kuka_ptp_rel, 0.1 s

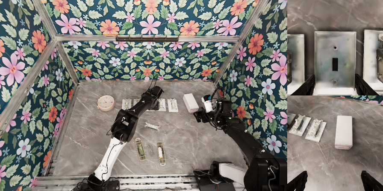R joints -6 67 41 -21 -11 -12, 325 -308 150, 68 12 -72, 17 -99 0, 91. L joints -38 146 125 -47 -10 -30, 479 -17 21, 41 -5 -91, -10 -100 1, 66. Camera -108 106 923, 61 -8 -79, -11 -99 2

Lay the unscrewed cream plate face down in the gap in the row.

R: PTP_REL {A1 0.00, A2 0.05, A3 -0.03, A4 0.04, A5 0.00, A6 0.00}
R: GRIP(91.5)
L: PTP_REL {A1 -0.04, A2 -0.13, A3 -0.05, A4 -0.04, A5 -0.09, A6 -0.05}
L: GRIP(25.2)
